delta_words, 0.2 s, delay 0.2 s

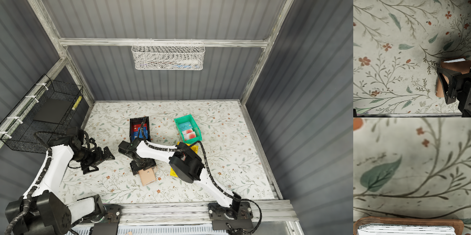R -172 856 337, 2 100 -1, 91 -1 42, 76. L -346 730 317, 34 93 14, 84 -37 41, 95. Camera 871, 0 77 64, 100 0 0

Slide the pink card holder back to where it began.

R left 2 up 2 tipaway 0 close 2 L right 0 open 1
